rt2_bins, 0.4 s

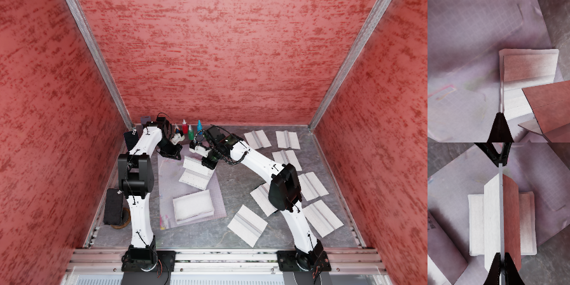R 382 97 122, 17 46 -87, 92 -39 -3, 3. L 437 226 86, 4 -39 -92, -36 -87 35, 0. Camera -118 62 891, 63 -1 -77, 0 -100 1

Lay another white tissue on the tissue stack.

0 128 128 128 128 128 128 255 128 128 128 128 128 128 255
